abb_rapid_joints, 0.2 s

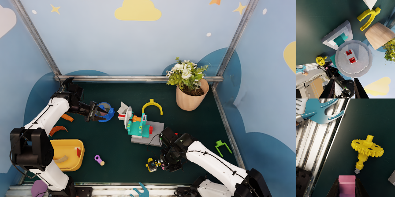R joints 40 66 44 -61 -17 -72, 116 -148 91, -10 29 -95, 92 38 2, 25. L joints -2 99 82 -63 52 -60, 342 164 191, 8 -79 -61, 77 -34 54, 32. Camera -117 -63 898, 63 0 -77, 0 -100 0
T_ROB_R: MoveAbsJ [40.1,65.7,43.7,-61.3,-16.7,-72.0], vmax, fine, tool0;
T_ROB_R: g_MoveTo 25.2;
T_ROB_L: MoveAbsJ [-1.6,99.4,82.4,-62.8,52.4,-60.2], vmax, fine, tool0;
T_ROB_L: g_MoveTo 32.0;

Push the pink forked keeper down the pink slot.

T_ROB_R: MoveAbsJ [30.8,61.7,47.7,-65.8,-27.5,-73.9], vmax, fine, tool0;
T_ROB_R: g_MoveTo 0.0;
T_ROB_L: MoveAbsJ [-0.1,93.6,79.9,-64.4,44.7,-47.9], vmax, fine, tool0;
T_ROB_L: g_MoveTo 32.1;
